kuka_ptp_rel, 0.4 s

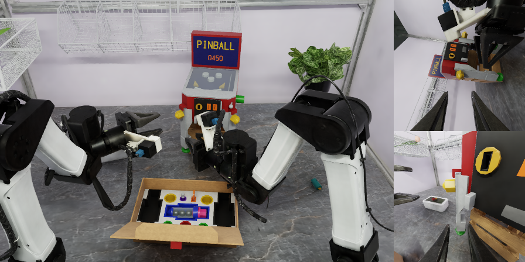R joints 44 110 36 71 10 1, 364 3 131, 83 55 -6, 55 -83 -1, 32. L joints -13 92 29 64 44 82, 353 99 193, 54 -84 0, -12 -8 -99, 39. Camera -357 22 678, 81 -3 -58, -4 -100 0

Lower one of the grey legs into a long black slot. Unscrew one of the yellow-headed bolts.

R: GRIP(33.0)
L: PTP_REL {A1 -2.18, A2 2.39, A3 3.04, A4 -1.07, A5 -2.00, A6 2.53}
L: GRIP(39.1)
